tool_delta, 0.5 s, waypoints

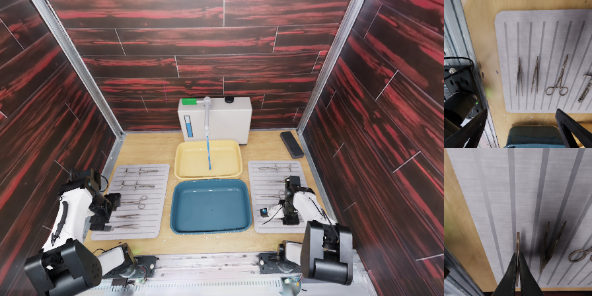R 277 863 298, 5 100 0, 2 0 100, 5. L -436 767 273, 0 100 -1, -3 1 100, 94. Camera 894, 0 77 63, 100 0 0

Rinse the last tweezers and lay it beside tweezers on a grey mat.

R504496508501503499495 L500500500500500500501
